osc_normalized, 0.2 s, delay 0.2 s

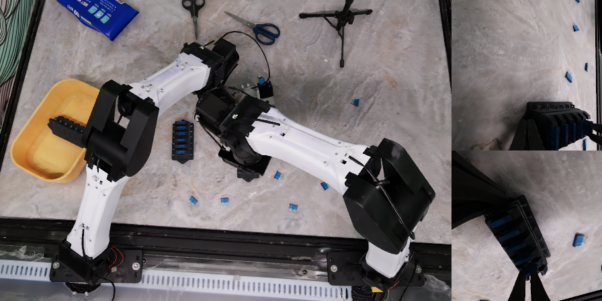R 226 -29 54, 2 -5 -100, -42 -91 4, 4. L 306 -31 19, -44 -57 -69, -81 -9 58, 0. Camera -2 -5 845, 31 3 -95, 1 -100 -3

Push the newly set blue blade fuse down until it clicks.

[-0.019, -0.019, -0.050, -0.030, 0.030, 0.002, 0.92, 0.000, 0.000, 0.000, 0.000, 0.000, 0.000, 0.99]
